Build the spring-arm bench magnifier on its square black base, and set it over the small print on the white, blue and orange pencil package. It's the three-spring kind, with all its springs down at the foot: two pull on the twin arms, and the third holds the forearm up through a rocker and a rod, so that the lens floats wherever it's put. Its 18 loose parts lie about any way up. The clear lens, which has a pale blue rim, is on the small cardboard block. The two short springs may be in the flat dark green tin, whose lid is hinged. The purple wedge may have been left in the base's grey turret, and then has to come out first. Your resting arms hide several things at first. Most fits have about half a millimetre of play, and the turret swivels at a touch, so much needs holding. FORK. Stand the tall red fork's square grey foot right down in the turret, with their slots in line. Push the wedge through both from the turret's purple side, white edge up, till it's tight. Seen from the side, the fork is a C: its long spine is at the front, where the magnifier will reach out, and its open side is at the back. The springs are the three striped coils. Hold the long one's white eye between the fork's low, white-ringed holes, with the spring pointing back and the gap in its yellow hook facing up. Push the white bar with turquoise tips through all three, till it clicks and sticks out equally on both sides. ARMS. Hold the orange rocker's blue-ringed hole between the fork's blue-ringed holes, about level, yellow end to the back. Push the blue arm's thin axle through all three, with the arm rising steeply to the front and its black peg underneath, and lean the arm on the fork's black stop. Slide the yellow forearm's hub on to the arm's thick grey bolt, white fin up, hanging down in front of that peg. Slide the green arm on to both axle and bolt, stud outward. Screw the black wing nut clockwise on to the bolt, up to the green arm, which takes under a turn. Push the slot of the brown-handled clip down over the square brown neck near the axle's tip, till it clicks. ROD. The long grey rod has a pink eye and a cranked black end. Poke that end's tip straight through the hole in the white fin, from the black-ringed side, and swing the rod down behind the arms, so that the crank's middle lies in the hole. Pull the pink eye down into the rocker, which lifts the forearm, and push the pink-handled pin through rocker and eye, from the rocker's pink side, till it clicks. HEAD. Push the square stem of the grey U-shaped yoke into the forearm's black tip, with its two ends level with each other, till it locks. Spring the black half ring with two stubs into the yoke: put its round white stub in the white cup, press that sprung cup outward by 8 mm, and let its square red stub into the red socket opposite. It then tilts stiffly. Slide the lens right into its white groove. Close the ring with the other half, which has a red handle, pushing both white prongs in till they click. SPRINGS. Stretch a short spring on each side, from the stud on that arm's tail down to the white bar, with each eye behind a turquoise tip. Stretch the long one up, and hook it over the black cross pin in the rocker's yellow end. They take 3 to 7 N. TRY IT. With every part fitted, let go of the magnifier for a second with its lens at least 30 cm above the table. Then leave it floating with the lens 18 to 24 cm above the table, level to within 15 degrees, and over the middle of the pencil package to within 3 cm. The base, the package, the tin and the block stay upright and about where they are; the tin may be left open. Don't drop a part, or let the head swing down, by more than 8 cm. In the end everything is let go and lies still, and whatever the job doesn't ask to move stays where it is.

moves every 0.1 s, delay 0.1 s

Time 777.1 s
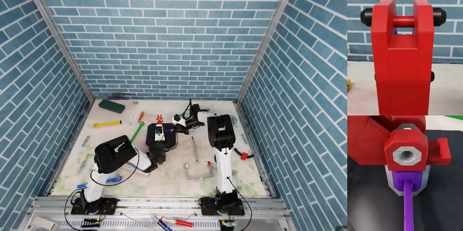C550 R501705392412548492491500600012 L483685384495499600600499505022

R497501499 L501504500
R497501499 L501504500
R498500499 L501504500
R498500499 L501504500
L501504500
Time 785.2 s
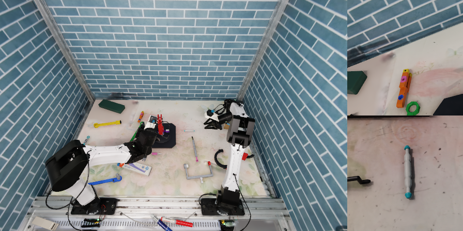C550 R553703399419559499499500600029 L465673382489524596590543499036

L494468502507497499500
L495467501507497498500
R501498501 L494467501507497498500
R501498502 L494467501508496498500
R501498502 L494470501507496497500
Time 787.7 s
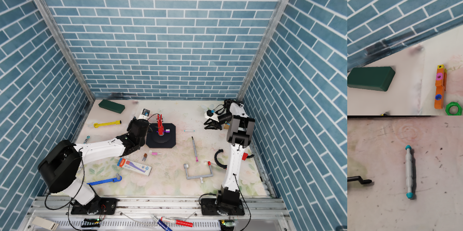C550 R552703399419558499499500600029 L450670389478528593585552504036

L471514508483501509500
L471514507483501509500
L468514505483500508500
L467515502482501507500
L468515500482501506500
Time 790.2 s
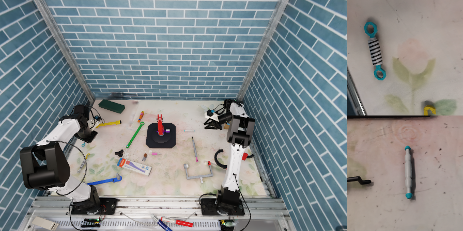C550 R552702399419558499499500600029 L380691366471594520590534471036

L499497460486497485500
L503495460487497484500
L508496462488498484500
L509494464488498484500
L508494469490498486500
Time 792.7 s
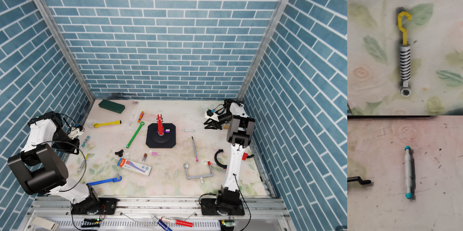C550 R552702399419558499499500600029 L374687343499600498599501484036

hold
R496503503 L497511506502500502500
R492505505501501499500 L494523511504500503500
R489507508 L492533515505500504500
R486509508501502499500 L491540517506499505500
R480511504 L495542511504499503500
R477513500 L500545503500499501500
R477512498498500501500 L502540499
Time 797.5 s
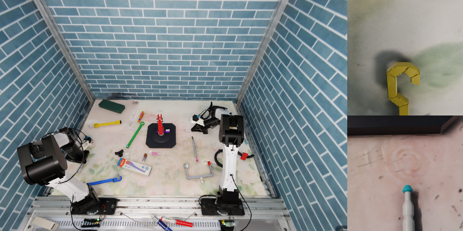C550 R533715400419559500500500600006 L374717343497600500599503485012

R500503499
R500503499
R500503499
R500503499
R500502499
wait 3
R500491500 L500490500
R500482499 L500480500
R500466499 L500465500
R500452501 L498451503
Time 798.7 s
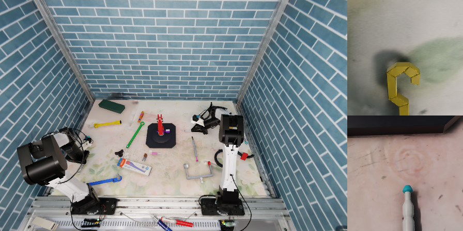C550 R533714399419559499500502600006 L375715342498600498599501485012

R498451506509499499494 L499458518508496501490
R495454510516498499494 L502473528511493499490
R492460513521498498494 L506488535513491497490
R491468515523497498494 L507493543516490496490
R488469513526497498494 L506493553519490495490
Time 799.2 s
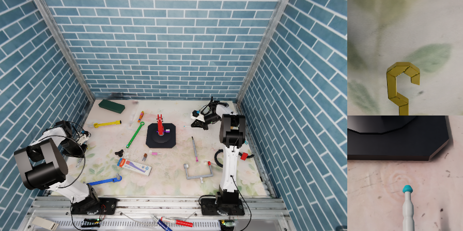C550 R531704401419559503498493600006 L375706348498600505600502490012

R486464513529496498494 L506492560521490494490
R489466511524497499494 L504491550518492495490
R488460512527497499494 L505489550518493495490
R487458511529497499494 L507488551519493494490
R488460508529498499494 L508487551518494494490
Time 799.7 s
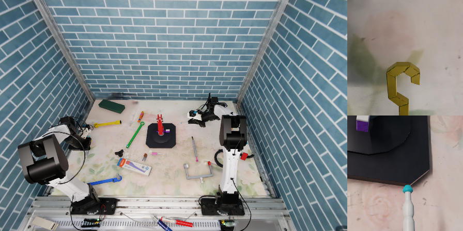C550 R526697403419558512494471596006 L378707361503598519600497501012

R488458512529499499494 L507487547517495494490
R490460515528500500494 L506486542516495495490
R492462516527501500494 L505485540515496495490
R486474511526501500494 L509484545516496494490
R480482506525501500494 L512483551518496492490
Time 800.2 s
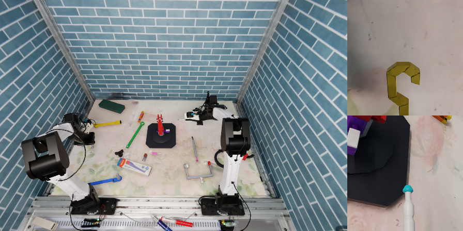C550 R521689403418553523491450586006 L382707371507595530599490507012

R477492502522501500494 L515481555520496490490
R479497502521502500494 L516479557520496489490
R485495505519504500494 L518476558521496488490
R489491506519505500494 L520474558521496488490
R492484509518505500494 L523472557521496486490
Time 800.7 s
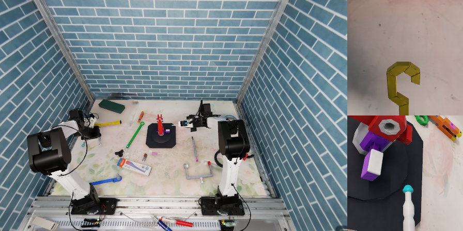C550 R511697397417549525490441580007 L388706384515589543597478511012

R493481509518504501494 L524471558521497485490
R495480510517504501494 L525469557521498484490
R497481509516504501494 L525468554521499485490
R498480509515504500494 L523467547519500486490
R499478510514504500494 L521467542518500488490
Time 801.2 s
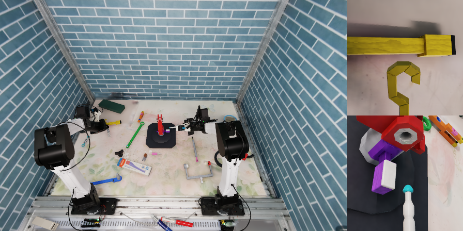C550 R508700395416546529491436576007 L397704398527579555591461513012

R499477511513504500494 L517469538516501489490
R500478511513504500494 L515470534515502491490
R501479510512504500494 L513472531514502493490
R501479509511504499494 L512473528513503494490
R501479510511504499494 L511473526513503495490
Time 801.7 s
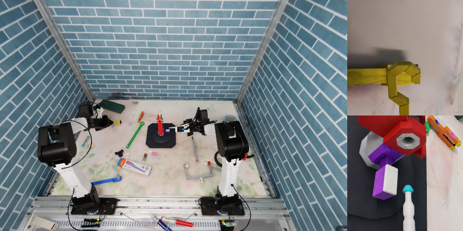C550 R507700394416545530491434575007 L403701405534572560586450512012

R501479510511504499494 L510474526513503495490
R501479510511504499494 L510474525513503495490
R502480509511504500494 L510474524512503495490
R502479509511504500494 L508475522512503497490
R502479510511504500494 L506475521512503498490
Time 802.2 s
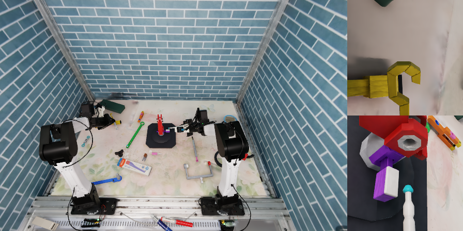C550 R507700394416545531492433574007 L406700407537569562583445511012

R501480510510503500494 L504476519511503499490
R501486508507502500494 L504477518511503499490
R500496504503501499494 L504477517510504499490
L504477517510504499490
R500502500 L503480515509503500490
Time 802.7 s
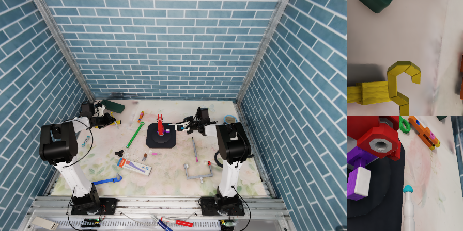C550 R507694397417542537494427568007 L406698409539566564582444509012

L502487510507502500490
L502494504503501500490
L500498501
hold
hold
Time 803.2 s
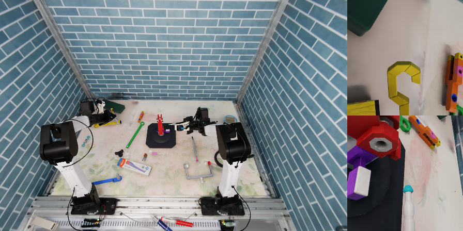C550 R507694397417542538493427568007 L407694412540562568582443503012

R499502498 L511496509502501495490
R498503497501500501494 L523492517504503489490
R497503496 L528491520505503487490
R497503495 L533490521505504484490
R496502496 L535488521505504482490
R497500498502501501494 L530487520504504483490
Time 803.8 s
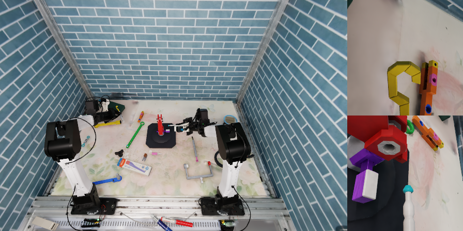C550 R506695395417542537493427568007 L416693418550553568574433497012

R498500497 L534486518504505482490
R498500497502501502494 L537485517503506481490
R498499498 L532487513502506483490
R497497498503501502494 L536488511501507483490
R497497497503501502494 L538488509501509482490
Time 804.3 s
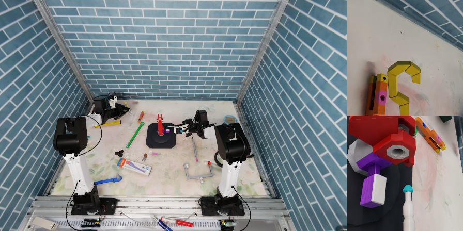C550 R505697394417541537493426567007 L430690424565539565558419490012

R497498497502501502494 L531489508501507485490
R498497498503501502494 L535491505500509484490
R497496498503501502494 L538490502499511483490
R496497497503501502494 L543489500498513482490
R494497497502502502494 L546490496497515482490
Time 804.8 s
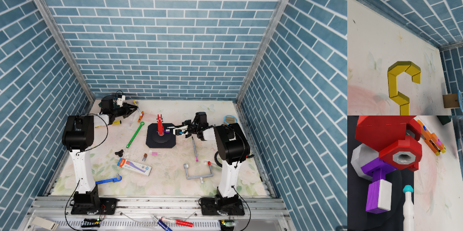C550 R504698393417540538494425566007 L445688427579525556540410484012

R491496497 L546491491496517482490
R489496497501501501494 L544492489496518483490
R491496498 L531493491497513487490
R496496500 L529496489496513490490
R500495502 L531499487495513491490
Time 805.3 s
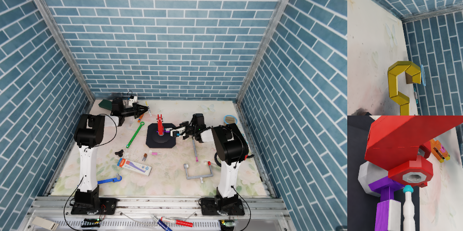C550 R501698391416540538494425566007 L462687424592511537518403483012

R501495502 L531501486495514492490
R501495502 L531506484494513493490
R501495502 L524507486494511494490
R501496502 L518506489495509495490
R501497501 L512503493497507496490
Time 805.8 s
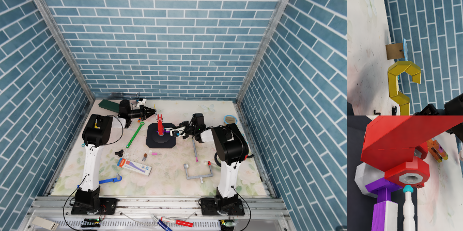C550 R500698391416539538495424565007 L474688418598504520506401486012

L509503494497505497490
L508502494497504498490
L508504494497503499490
L508505494497503499490
L507506495497503499490
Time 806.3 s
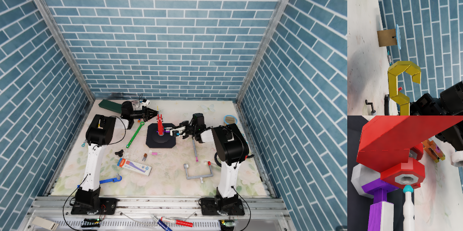C550 R501697391416538539495424565007 L478689415599501512502401487012

L507507495497503499490
L506507495498502499490
L504506497
L503507497
L501509497497499500490
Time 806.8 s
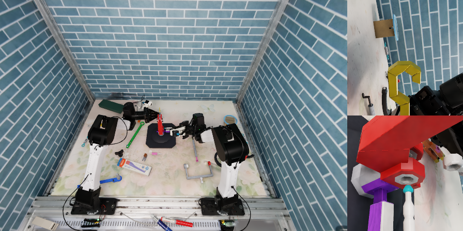C550 R501697391416538539495424565007 L481689412600499507500401487012

L501512495496499500490
L501514495495499501490
L500515495494498501490
L500514497494498501490
L499512498495498501490
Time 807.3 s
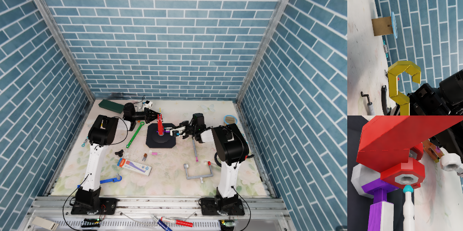C550 R501697391416538539495424565007 L482689411600499506500401487012

L499510500496498501490
L499510500495498500490
L499509500496498500490
L499508501497498500490
L499505501
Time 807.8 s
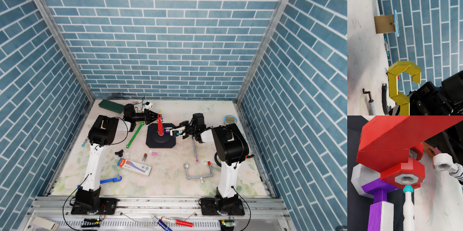C550 R501697391416538539495424565007 L482691410600499506500401490012

L500501502
hold
hold
hold
hold
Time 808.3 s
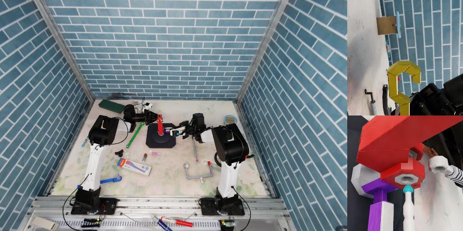C550 R501697391416538539495424565007 L481692411600499508500400491012

hold
L501497498500502498490
L502494495501504496490
L503497496501504496490
L504499497501504497490
L505498498502504497490
L503495499502503498490
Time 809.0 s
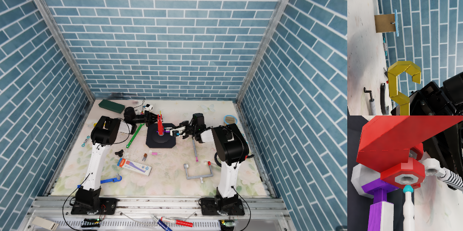C550 R501697391416538539495424565007 L482694410600497506497400493012

L502493499502502499490
L501492499502502499490
L501492500502502499490
L501492500503502500490
L501494500502502500490
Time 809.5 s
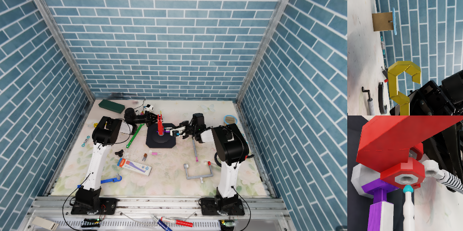C550 R501697391416538539495424565007 L482694410600495505495400493012

L501495500
L500496500
L500497500
hold
hold
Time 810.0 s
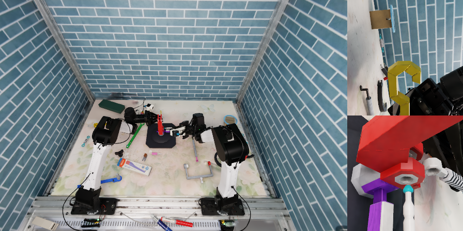C550 R501697391416538539495424565007 L483693409600495504495400492012

hold
hold
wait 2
L500498501
L500498500
L500498500
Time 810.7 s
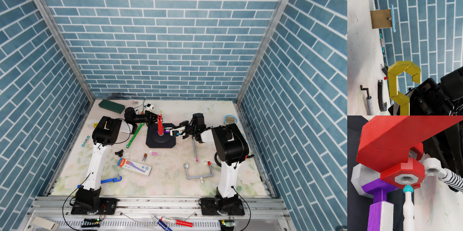C550 R501697391416538539495424565007 L483694409600495504495400492012

L500497500
L501496500501500499490
L501496500
L501496500
L500497500
L500497499
L500498499
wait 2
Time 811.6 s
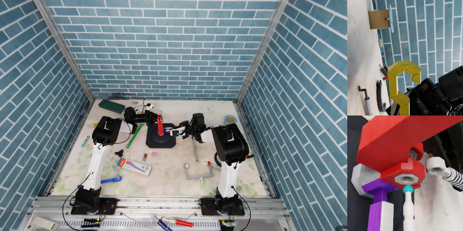C550 R501697391416538539495424565007 L483693409600494503495401491012

hold
hold
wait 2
L501505499500500501490
L501507497500499502490
L501508496499499503490
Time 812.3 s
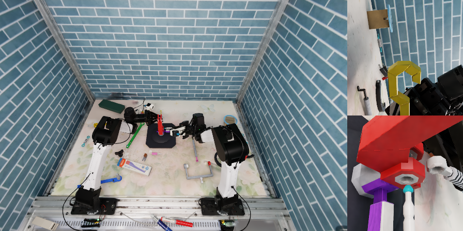C550 R501697391416538539495424565007 L483692409600494503495401490012

L500509495498499504490
L500506494498499504490
L501505491498500504490
L501505491498501503490
L501505491498502502490
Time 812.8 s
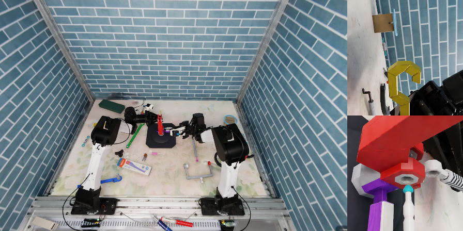C550 R501697391416538539495424565007 L483693409600497507497401490012

L501505492498503502490
L501505491498503502490
L502505491498503502490
L501505491498503502490
L502505492498503501490
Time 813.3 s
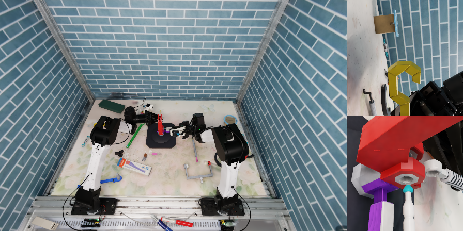C550 R501697391416538539495424565007 L483693409600497507498401490012

L502505492498503501490
L502505492499503501490
L502505492499503501490
L502505492499504501490
L502505493499504500490
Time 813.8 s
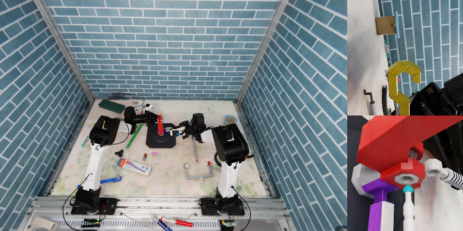C550 R501697391416538539495424565007 L482693409600498508499400490012

L502505493499504500490
L502505493499504500490
L502505493499504500490
L502505493499504500490
L502505493499504500490
L502505493499504500490
L502505493499504500490
L502505494499504500490
L501502495498504499490
L500500497498505499490
L500499500499505498490
L500500504501505498490
L499501507
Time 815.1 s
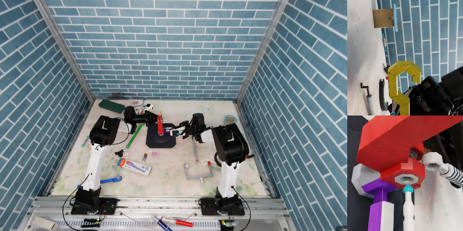C550 R501697391416538539495424565007 L483692407600498502498400492012

L498501514501496498490
L496498518501493498490
L496498518501492498490
L496498518501492498490
L495498518501492498490
L496498517501492498490
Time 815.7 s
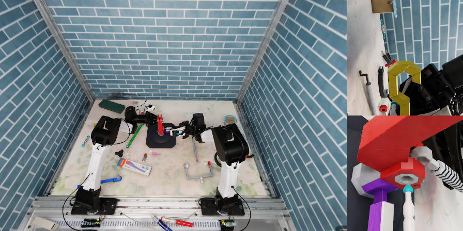C550 R501697391416538539495424565007 L484693405600498496497400493012

L496498517502492498490
L495498516502492499490
L496498515501492499490
L498498514501492499490
L498498514501492499490
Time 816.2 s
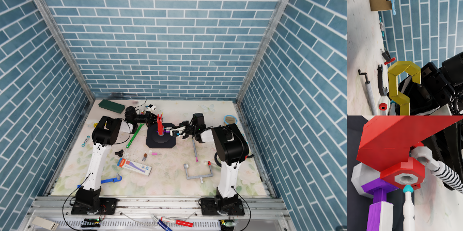C550 R501697391416538539495424565007 L484693405600497495497400492012

L498498514501492499490
L498498513501492499490
L498498513500493499490
L499499509499494499490
L502498498
L503499489499506501490
L502499487499508501490
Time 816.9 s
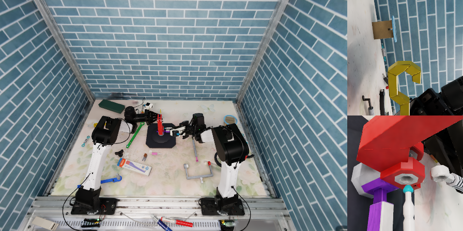C550 R501697391416538539495424565007 L482693412600495509496401490012

L502500487499508501490
L501499488500507501490
L501499491500505501490
L500498494500503500490
L500498496
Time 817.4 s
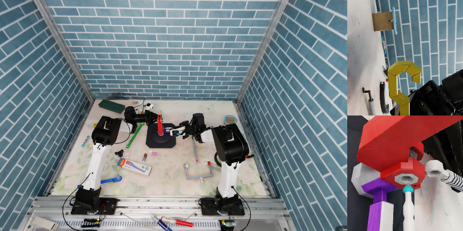C550 R501697391416538539495424565007 L483694410600496504497400491012

L500497498
L500497499
L500497500
L500496500
L500496500
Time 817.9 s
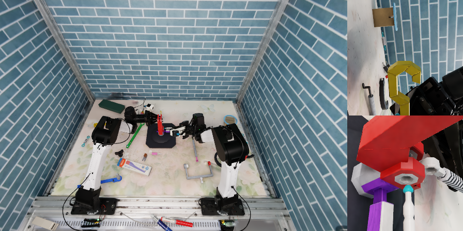C550 R501697391416538539495424565007 L483694409600496503497400492012

L500496501
L500496501
L500497501
L500497501
L500497500
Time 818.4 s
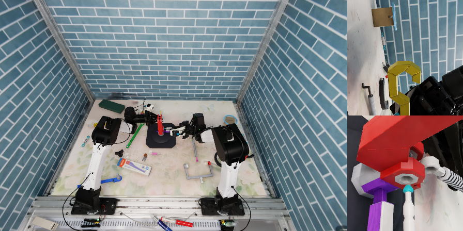C550 R501697391416538539495424565007 L482694409600496503496400492012

L502496500
L504494500501500498490
L504494500
L504495501
L504498501
L503499502
L502500503
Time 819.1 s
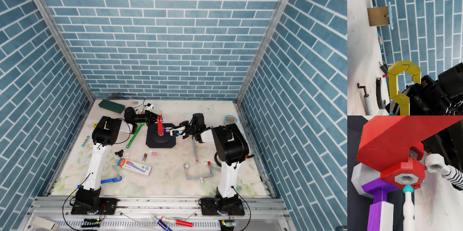C550 R501697391416538539495424565007 L483692408600495502495401491012

L502500503
L502500503
L502501503
L501503502
L500504501
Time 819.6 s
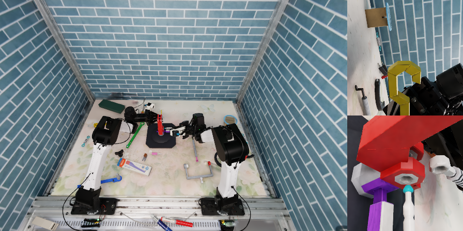C550 R501697391416538539495424565007 L484691409600494502494401490012

L500505500
L500505500
L499505500
L499506499498500503490
L498507499498499505490
L498507497498499505490
L499502495499500503490
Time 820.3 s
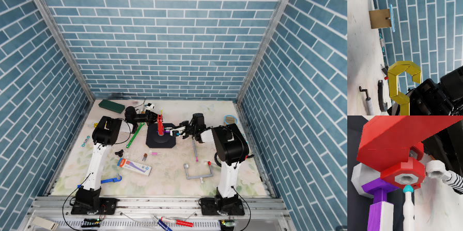C550 R501697391416538539495424565007 L484694410600496504497400491012

L499495494
L499491492502502501490
L499492491
L500492490
L500490490502503501490
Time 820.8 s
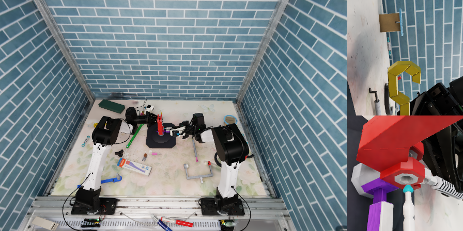C550 R501697391416538539495424565007 L483697410600498507499400493012

L500489490502504500490
L500489490502504500490
L500489490501504500490
L501489490501504500490
L501489491502504500490
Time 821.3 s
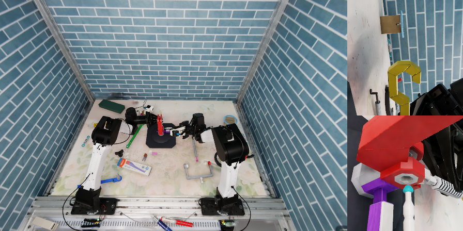C550 R501697391416538539495424565007 L483697410600499508499400493012

L501490491502505500490
L502491491502505500490
L502495491501505500490
L502499492500505500490
L502503492499505501490
